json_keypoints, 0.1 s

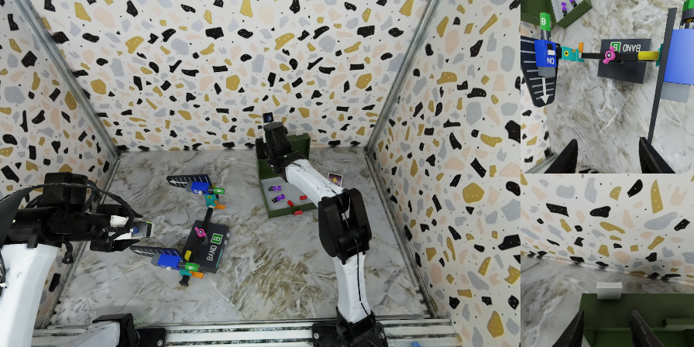R 580 -93 226, 87 18 -45, 21 -98 1, 43. L 209 249 288, 41 -39 -82, -88 7 -47, 53. Camera -119 -55 884, 64 -2 -77, -3 -100 0
{"right": {"points": [475.5, -114.9, 279.9, 573.8, -62.0, 225.8, 587.1, -123.7, 226.4]}, "left": {"points": [159.5, 295.9, 386.8, 176.6, 251.6, 270.7, 240.6, 246.4, 304.9]}}

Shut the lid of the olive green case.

{"right": {"points": [490.2, -112.5, 273.9, 590.7, -60.2, 223.0, 603.1, -123.0, 223.4]}, "left": {"points": [159.6, 295.9, 386.8, 176.8, 251.6, 270.8, 240.6, 246.4, 305.0]}}
